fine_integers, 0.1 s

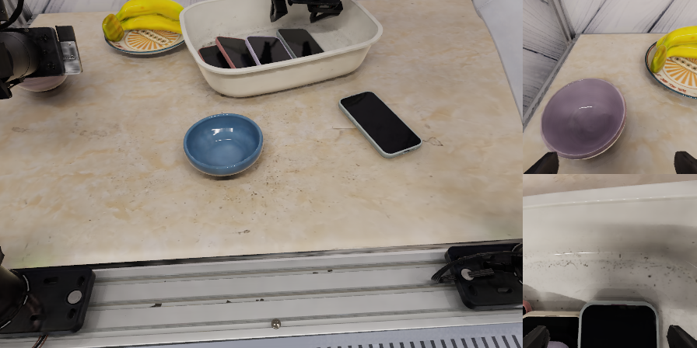R 570 -85 58, 46 30 -84, 26 -95 -20, 86. L 383 352 110, 88 20 -44, 18 -98 -8, 87. Camera -155 14 410, 65 -2 -76, -5 -100 -2
57039,-8516,5834,-27716,-2897,-7388,8588,38273,35245,11039,-25243,-1685,-15592,8720

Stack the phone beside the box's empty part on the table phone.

56629,-8684,2691,-27989,-2879,-6753,8720,38281,35245,11055,-25238,-1685,-15600,8720
